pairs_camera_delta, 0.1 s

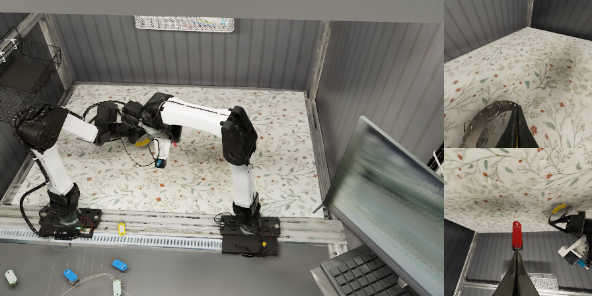R -168 -44 1171, 13 11 99, -98 -12 14, 2. L -287 -75 1369, 74 -8 66, 57 60 -56, 2. Camera 1045, 0 -68 -73

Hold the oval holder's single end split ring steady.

R: position x=+0 y=+0 z=+0 grip=-2 | L: position x=-10 y=-18 z=-30 rotation rx=+2.6 ry=+9.8 rz=+3.1 grip=-2
